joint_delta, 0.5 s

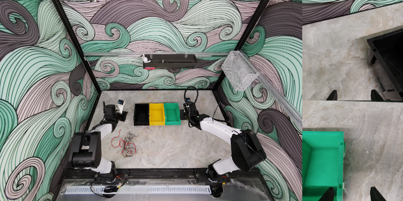R joints 25 87 51 -10 18 16, 387 -183 132, 74 0 -68, 2 -100 2, 47. L joints 2 87 39 12 15 13, 407 267 117, 79 -25 -55, -32 -95 -4, 44. Camera -129 61 880, 64 0 -76, 0 -100 0

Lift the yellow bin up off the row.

R529524566440505530499 L497582687291701686499
